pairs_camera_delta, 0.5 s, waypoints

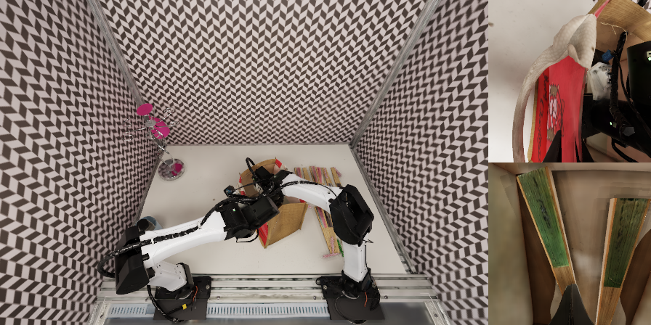R 94 203 888, -13 58 81, 87 -33 37, 0. L 25 164 743, 11 -8 99, 74 -66 -14, 12. Camera 872, -1 -64 -77

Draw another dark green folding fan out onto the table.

R: position x=-22 y=+24 z=+24 rotation rx=-2.5 ry=-4.1 rz=+1.5 | L: position x=+0 y=+0 z=+0 rotation rx=-0.3 ry=-0.4 rz=-0.5 grip=-12
